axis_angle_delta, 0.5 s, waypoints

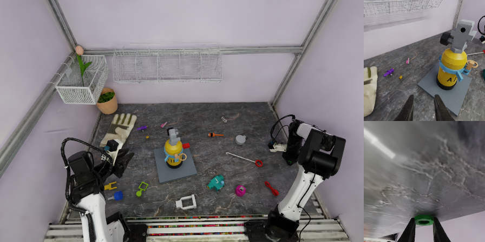R 309 -513 15, -22 -22 -95, 74 -67 -1, 25. L 256 273 229, 76 -58 -30, -61 -80 -1, 25. Camera -110 67 878, 63 -2 -77, -2 -100 0

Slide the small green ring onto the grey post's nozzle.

right position: 0.1 0.0 3.4; rotation: 0.26 -0.97 0.02 0.4; gripper: 0.0
left position: 0.0 0.0 0.0; rotation: 0.45 -0.89 -0.04 0.2; gripper: 2.5
